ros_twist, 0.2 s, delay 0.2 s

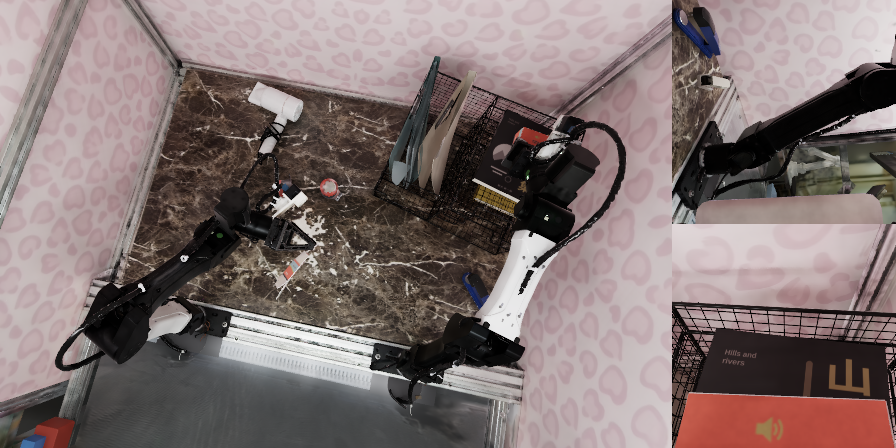R 543 -440 305, 81 -12 -57, -15 -99 0, 81. L 244 9 242, -15 -99 -8, -15 -5 99, 78. Camera 159 -73 1068, 17 4 -98, 20 -98 0

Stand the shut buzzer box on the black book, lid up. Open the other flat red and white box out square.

right_twist: {linear: {x: 0.011, y: -0.004, z: -0.054}, angular: {x: 0.01, y: -0.01, z: 0.03}}
right_gripper: {position: 0.070}
left_twist: {linear: {x: 0.000, y: 0.000, z: -0.002}, angular: {x: 0.00, y: 0.00, z: 0.00}}
left_gripper: {position: 0.067}
